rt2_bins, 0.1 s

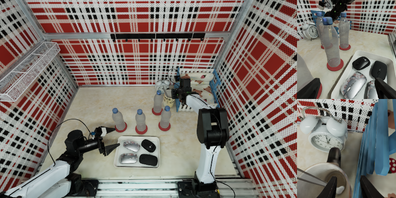R 570 -241 127, 75 15 -65, 20 -98 0, 35. L 216 125 151, 41 -90 -18, -91 -42 0, 85. Camera -49 -60 796, 64 1 -77, 1 -100 0

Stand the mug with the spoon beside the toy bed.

0 128 128 129 128 127 128 148 128 128 128 128 128 128 0
